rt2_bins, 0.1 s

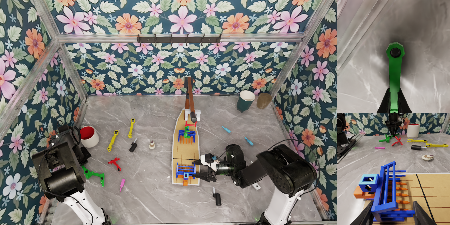R 245 -51 59, 7 96 -26, 100 -8 -1, 55. L 286 476 20, 0 7 -100, 69 -72 -5, 11. Camera -107 72 900, 63 -1 -78, -1 -100 0

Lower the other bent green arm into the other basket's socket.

0 128 128 128 128 128 128 139 128 129 131 130 128 128 255
